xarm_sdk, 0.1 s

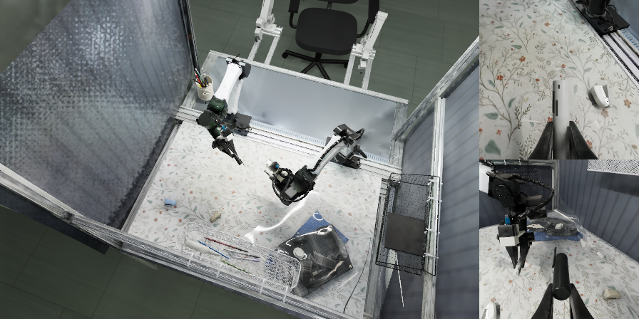R 293 -187 274, 55 80 -22, 83 -56 3, 17. L 275 1 126, -31 -72 -61, -93 37 4, 14. Camera 866 33 1448, -43 -14 -89, -32 95 0
right.set_servo_cartesian([293.1, -187.2, 274.0, 170.9, -77.2, 64.8])
right.set_gripper_position(160)
left.set_servo_cartesian([275.1, 1.5, 126.3, 176.7, -52.0, -109.2])
left.set_gripper_position(129)

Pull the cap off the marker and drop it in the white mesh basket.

right.set_servo_cartesian([328.4, -186.6, 311.4, 148.9, -79.9, 81.7])
right.set_gripper_position(0)
left.set_servo_cartesian([267.7, -20.4, 123.7, 177.5, -50.3, -108.2])
left.set_gripper_position(0)
